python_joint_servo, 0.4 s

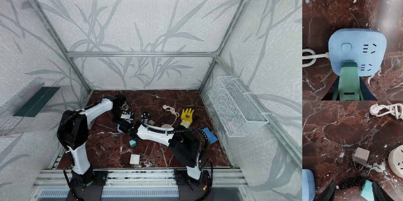R joints 61 112 81 -48 43 78, 296 -16 105, 67 -22 -71, -35 -94 -4, 58. L joints -21 114 87 -62 -1 67, 347 174 67, -2 2 -100, -100 -3 1, 26. Camera -48 -58 797, 64 0 -77, 0 -100 0
right.servo_j([1.064, 1.955, 1.418, -0.843, 0.748, 1.359])
right.gripper.move(0.058)
left.servo_j([-0.362, 1.988, 1.516, -1.090, -0.015, 1.171])
left.gripper.move(0.026)

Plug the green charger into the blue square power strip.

right.servo_j([1.005, 2.105, 1.641, -1.158, 0.577, 1.669])
right.gripper.move(0.059)
left.servo_j([-0.366, 2.032, 1.465, -1.066, -0.018, 1.175])
left.gripper.move(0.000)
